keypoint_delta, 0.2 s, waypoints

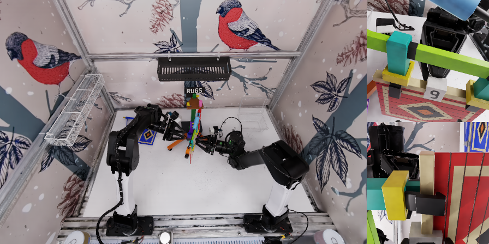R 68 701 467, -96 1 28, 1 100 -1, 25. L -10 676 491, 93 32 -17, -12 -19 -97, 38. Camera 876, -1 76 65, 100 1 0

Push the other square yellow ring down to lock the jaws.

R500500500501526498500475499 L507485515505507512503487523
